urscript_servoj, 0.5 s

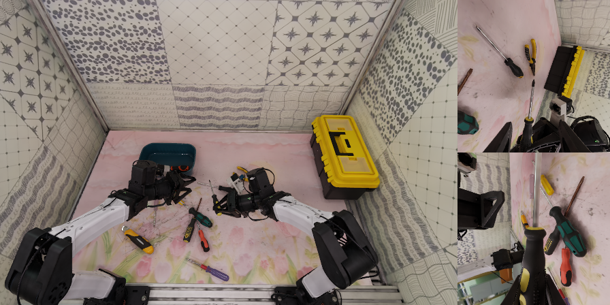R joints 29 89 47 -4 -51 46, 252 -14 127, 1 89 -45, 7 -45 -89, 24. L joints -20 79 44 0 31 -74, 327 89 160, 46 -74 -48, 33 -36 87, 50. Camera -119 -42 902, 63 -1 -78, 0 -100 1
servoj([0.5101, 1.5478, 0.8127, -0.0649, -0.8899, 0.8026]) # right
rq_move(188) # right
servoj([-0.3507, 1.3771, 0.7748, -0.0068, 0.5495, -1.2849]) # left
rq_move(116) # left

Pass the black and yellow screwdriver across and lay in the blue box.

servoj([0.5082, 1.5330, 0.7911, 0.0403, -0.9515, 0.8732]) # right
rq_move(226) # right
servoj([-0.3363, 1.4926, 0.4848, 0.7117, 0.9589, -1.3130]) # left
